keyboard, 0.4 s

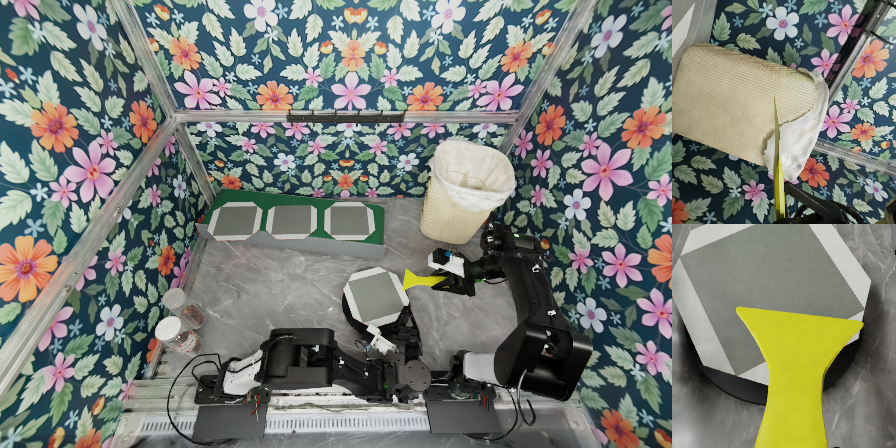R 284 693 370, -65 75 14, 19 -2 98, 35. L 200 726 290, 19 0 98, -34 -94 6, 40. Camera 898, 1 77 64, 100 -1 0

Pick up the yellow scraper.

R> f2 s1 k1 x35 L> d12 r1 w40 i1 e3 x7
